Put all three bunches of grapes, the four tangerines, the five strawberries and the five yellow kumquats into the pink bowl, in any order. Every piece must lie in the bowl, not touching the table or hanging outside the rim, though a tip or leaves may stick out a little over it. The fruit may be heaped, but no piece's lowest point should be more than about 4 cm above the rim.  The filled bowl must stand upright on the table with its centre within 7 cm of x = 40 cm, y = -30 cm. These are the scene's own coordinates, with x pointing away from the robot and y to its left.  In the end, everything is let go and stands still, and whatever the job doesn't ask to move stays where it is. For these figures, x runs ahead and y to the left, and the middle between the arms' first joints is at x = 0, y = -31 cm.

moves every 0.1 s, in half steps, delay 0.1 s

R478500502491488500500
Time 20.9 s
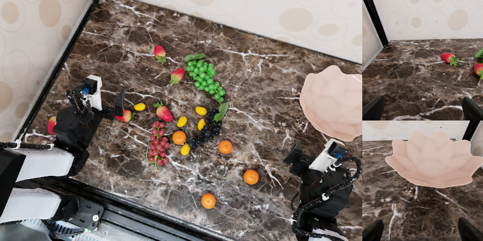C574 R599667278539545580591494459094 L450659323526523594596506472094

R457498504481478497500
R440494506475468495500
R430482511474462493500
R430484511472460493495
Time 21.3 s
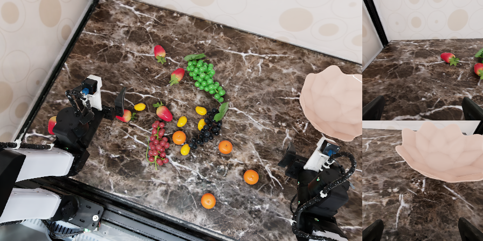C574 R594668277531552579595491469094 L450659323526523594596506472094

R428494506467458493495
R427498500464458494492
R424498497464458494494
R425496495466458495491
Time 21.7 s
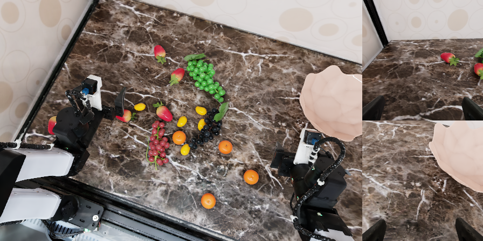C574 R583667279517563576598485491086 L450659323526523594596506472094

R425496495466460495494
R426496493466460495491
R426498493464458494494
R428504490462458495491
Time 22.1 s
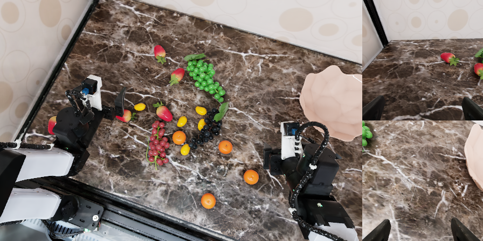C574 R572665280504573568597482513075 L450659323526524594596506472094

R428512485459458496493
R427512483459458496492
R427510480460458494495
R427510480460458494500
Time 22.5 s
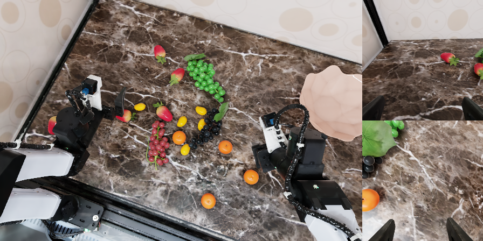C574 R561664281493583556592483536064 L450659323526524594596506472094

R428508478460458494500
R453510478468472496500
R457508474470474497500
R462508474470476497500
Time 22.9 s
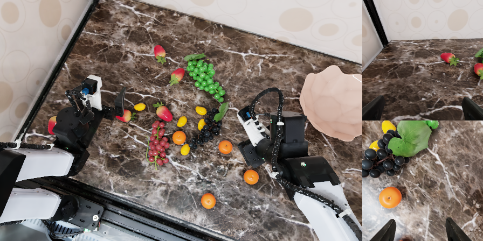C574 R552664281487590542583487554063 L450659323526524594596506472094

R456504480472474496500
R468504480479480497500
R472504476479482497500
R479504477480484498500
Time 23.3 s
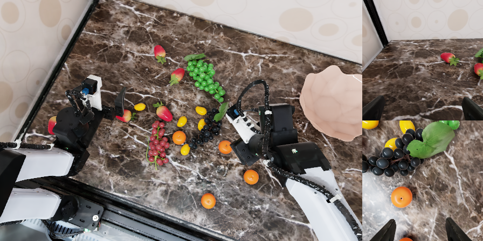C574 R547664280485593532577491563063 L450659323526524594596506472094

R475502484480484498500
R476504482482484499500
R474504481482486499500
R477504480482486499500
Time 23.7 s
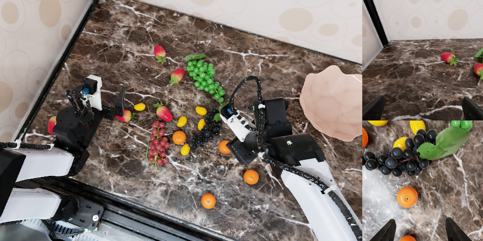C574 R544664280484595526573493568063 L450659323526524594596506472094

R478502481482488499500
R486502481486490501500
R490502481488494500500
R493502480488494500500
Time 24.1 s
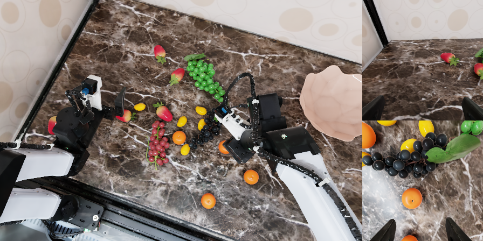C574 R542663280483596522570496571063 L450659323526524594596506472094

R494502483491496500500
R493502484491496500500
R493502484491496500500
R495502488493498501500
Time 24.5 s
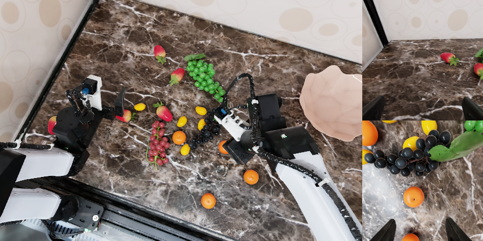C574 R541664279483596520569497572063 L450659323526524594596506472094

R498502492
R499502493
hold
hold
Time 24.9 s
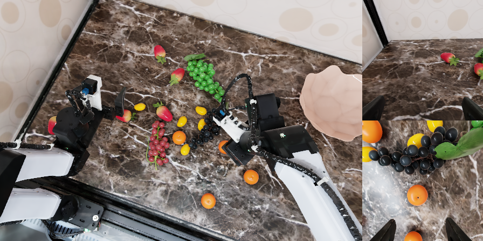C574 R541664278483597518568499573063 L450659323526524594596506472094

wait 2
R496526503
R494550503500498500500
R491576504
R489590503
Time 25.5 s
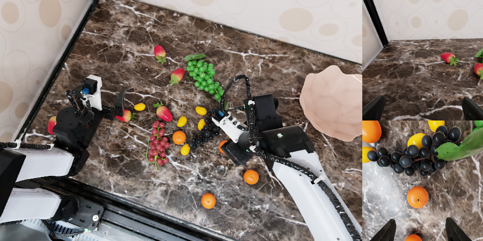C574 R540667277483597517568499573063 L450659323526524594596506472094

R489584508
R486574513
R490556515506500501500
R492544514506500501500
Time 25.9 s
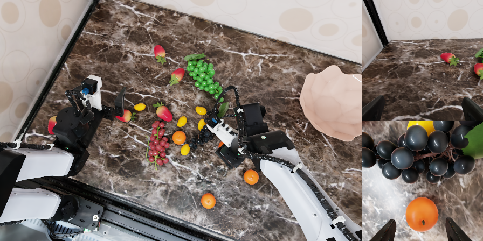C574 R539680277483598514567501574063 L450659323526524594596506472094

R496526511506502501495
R499514506504502500495
R501508503502502501494
R501508498500502500494
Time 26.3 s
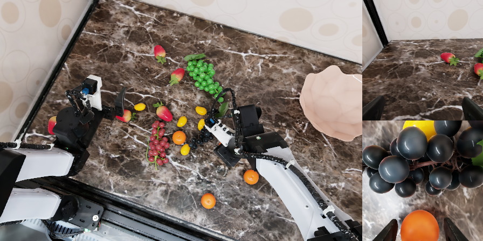C574 R538683278483597516566499575058 L450659323526524594596506472094

R501508498500502500494
R501508498500502500494
R502510497500502500494
R502508497498502499494
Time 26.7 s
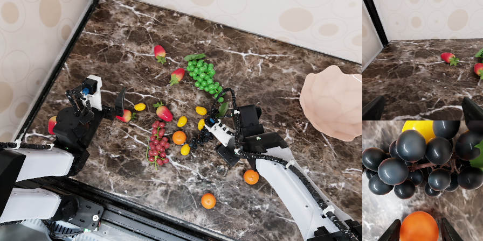C574 R538684279482597517567499575049 L450659323526524594596506472094

R501504498498502499494
R502502501500500500494
R502498501500500500494
R502498501500500500494
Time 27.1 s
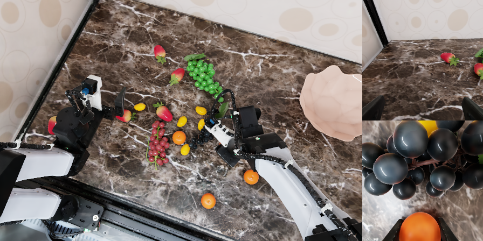C574 R538685278483597516567500574042 L450659323526524594596506472094

R502498501500500500494
R502498501500500500495
R502498501500500500507
R504472497
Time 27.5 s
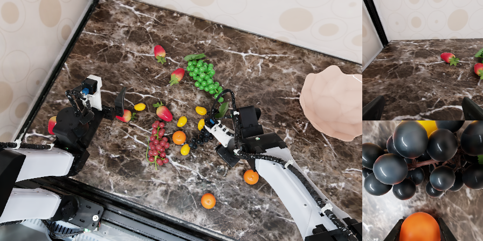C574 R538685278483597516567500574041 L450659323526524594596506472094

R506446494
R509402491
R511362492
R513338493508500502500
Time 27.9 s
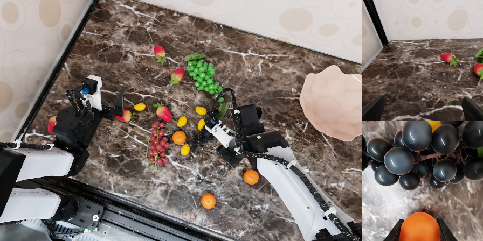C574 R538680277483598514567501574041 L450659323526524594596506472094

R513340484
R514394478
R514444476
R511478476494498499500
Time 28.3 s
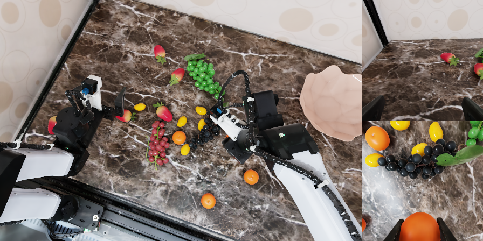C574 R538660278482597519567498574041 L450659323526524594596506472094

R509484484
R507482492
R504482497
R501482503
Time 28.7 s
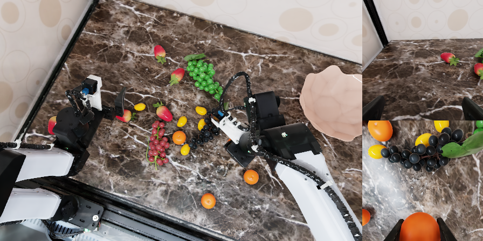C574 R540659275483597514567501574041 L450659323526524594596506472094

R498484503
R498490503
R500496504
hold
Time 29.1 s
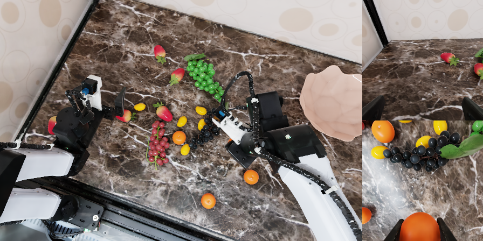C574 R540657275482597516567500575041 L450659323526524594596506472094

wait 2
R514498517503506499500
R551496553505524498500
R610496602508548498500
R679504643511574497500
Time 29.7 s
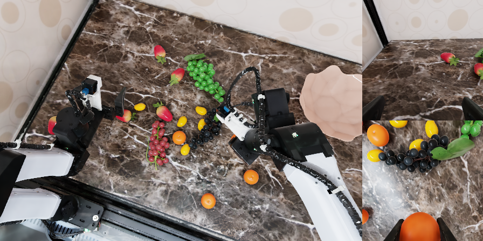C574 R546653282483596523573496568041 L450659323526524594596506472094

R744526649507594495500
R682538596501570494500
R705536579506574494500
R726534563507580495500
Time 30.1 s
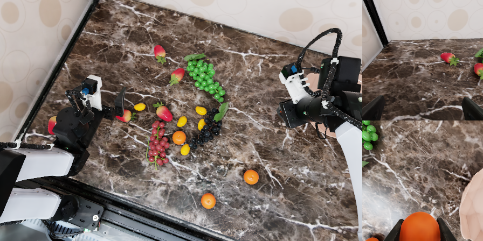C574 R578654301495594533594493535041 L450659323526524594596506472094

R767532559513588493500
R708540528507568495500
R669544504503556495500
R599536507501538498500
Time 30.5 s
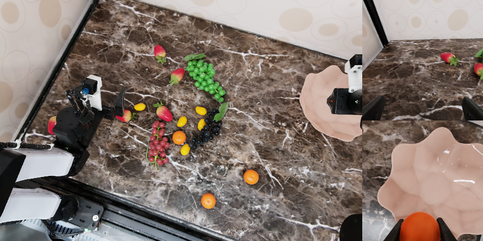C574 R615655308512592538599489495041 L450659323526524594596506472094

R554528518501522498500
R528532511498514499500
R515536502496510500500
R508536502496508500500
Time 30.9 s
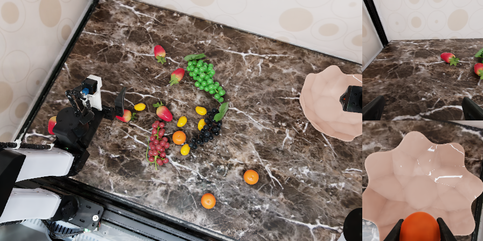C574 R623655310515591539598490486041 L450659323526524594596506472094

R508536502494506499500
R508536502494506499500
R507534504496504500500
R505524503
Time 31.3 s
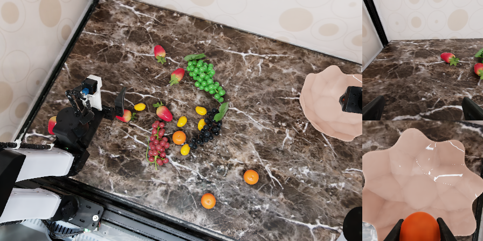C574 R623657310516591538598490484041 L450659323526524594596506472094

R503510504
hold
hold
hold
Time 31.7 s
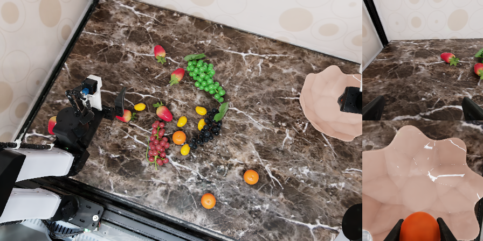C574 R624659310517591537598489483041 L450659323526524594596506472094

hold
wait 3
R502492505
R506484510
R509512516
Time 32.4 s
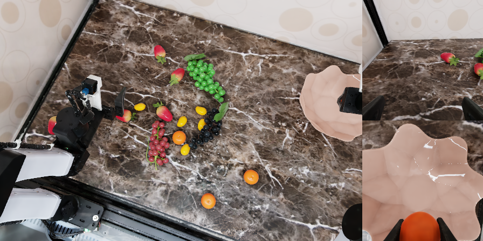C574 R624659311516591537598489483041 L450659323526524594596506472094

R511544517500500500500
R511576513
R512594516
R514592517
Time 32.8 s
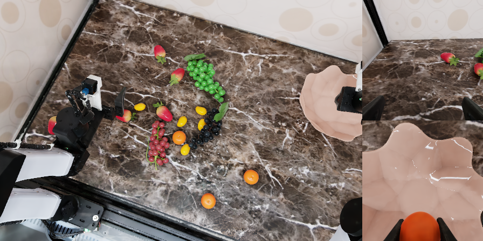C574 R625665313516592536598489483041 L450659323526524594596506472094

R513580518
R514558517506502497500
R514542517506502497500
R513522514506502497517
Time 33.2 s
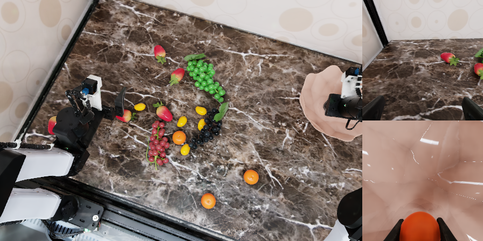C574 R625679313515592535598490483041 L450659323526524594596506472094

R510510510505502496517
R509504505504500497510
R506504501
R506502501
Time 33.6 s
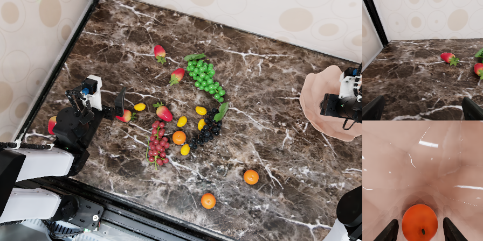C574 R626681315517591537598489483057 L450659323526524594596506472094

R504500500
R501470494
R498442487
R479400477499496502500
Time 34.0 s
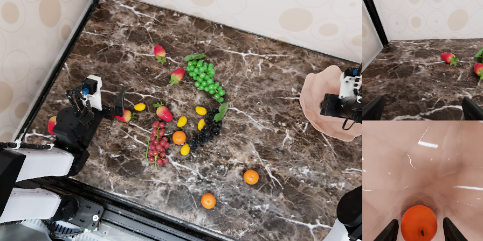C574 R626681315517591537598489483057 L450659323526524594596506472094

R462356470502492501500
R469356481507492499500
R457344483512488500500
R441354479511484501500
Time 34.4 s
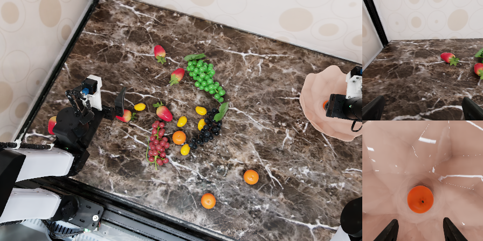C574 R624670310516592535598489483057 L450659323526524594596506472094

R443396480505486503500
R452426487504488505500
R470456492503492504500
R479472493501494503500
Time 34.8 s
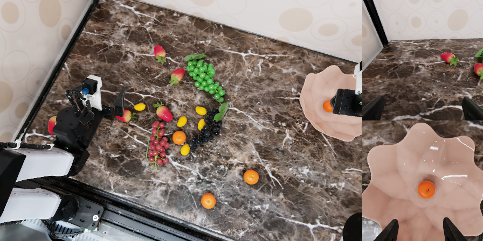C574 R619658308514591539599490487057 L450659323526524594596506472094

R484472496502494501500
R485470498503494502500
R487470499504496500500
R490468501504496500500
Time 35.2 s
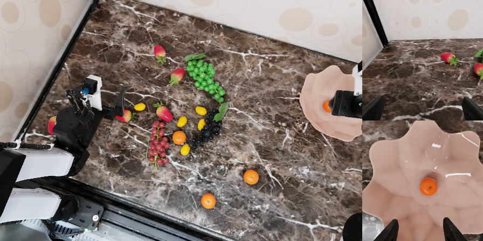C574 R618658307512592537599491488057 L450659323526524594596506472094

R494472503505498498500
R498482503
R501496503
hold
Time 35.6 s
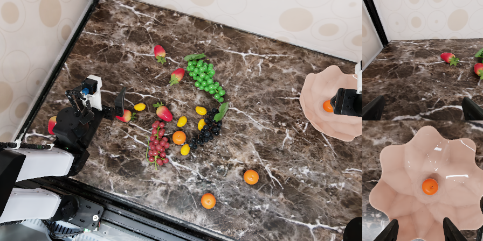C574 R617654307512591539599491489057 L450659323526524594596506472094

R501504503
R502504501
R502504501
R502504501
R502504501
R502504501
R502504501
R501504503
R490504506
R458506518499500502500
R409510532497500505500
R352514544495502509500
R305518543491504511500
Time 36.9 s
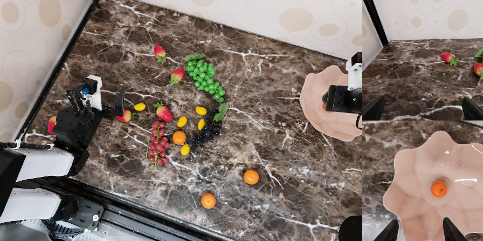C574 R608653311510591540599492492057 L450659323526524594596506472094

R272528532489508512500
R254540510484514512500
R249550487483518511500
R251552463482520508500
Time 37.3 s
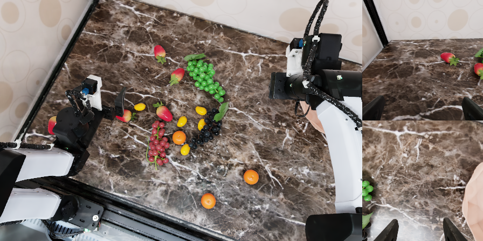C574 R566652318503591541600498498057 L450659323526524594596506472094

R263548442484522505500
R286540427488524500500
R318538420489524499500
R358536422491524495500
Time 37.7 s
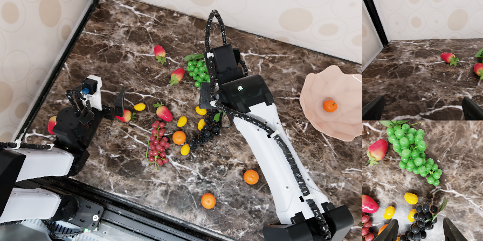C574 R521654309498593537600503499057 L450659323526524594596506472094

R401536436492524493500
R449536456493522492500
R495534481493520492500
R523532496494518490500
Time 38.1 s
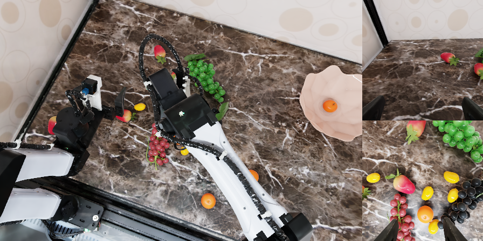C574 R499655298497593535600505496057 L450659323526524594596506472094

R529530502496514491500
R526530503496510491500
R526530503494510490500
R526530503494508490500
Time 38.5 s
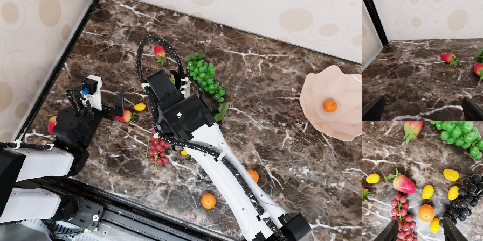C574 R500655298498593536600505493057 L450659323526524594596506472094

R522530501494506490500
R516522500495504493500
R508512498
R502506497
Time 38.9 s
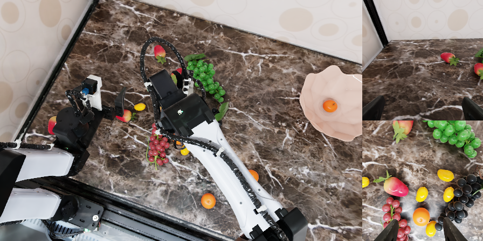C574 R502658298503594534599501490057 L450659323526524594596506472094

hold
hold
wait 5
R496522500505512498495
R495542502511526497495
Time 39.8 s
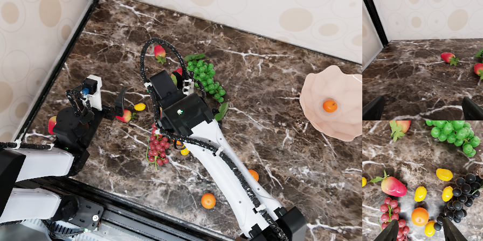C574 R503659298504594533599500489056 L450659323526524594596506472094

R493564505516538495494
R485566510522544498494
R483568518523538499494
R491570525522534501494
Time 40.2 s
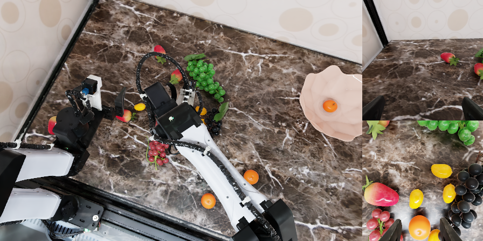C574 R503670297513593535596496473048 L450659323526524594596506472094

R498566529518524501494
R501560530514514503500
R499544527511508504500
R498530524510504503500
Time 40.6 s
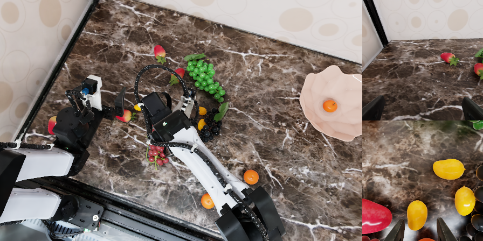C574 R503682299518591537593497463041 L450659323526524594596506472094

R496514520510502503495
R498504515508502502495
R501500510506502501494
R504498509505502498494
